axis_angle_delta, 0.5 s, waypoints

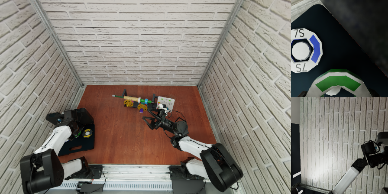R 236 -66 295, 35 89 29, 5 29 -96, 92. L 228 425 82, 25 41 -87, 88 -47 4, 66. Camera -112 -58 881, 63 0 -78, 1 -100 0

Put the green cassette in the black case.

right position: 0.0 0.0 0.0; rotation: 0.60 -0.57 0.56 0.1; gripper: 9.3
left position: -0.7 0.2 -2.5; rotation: 0.03 0.90 0.43 2.4; gripper: 5.9
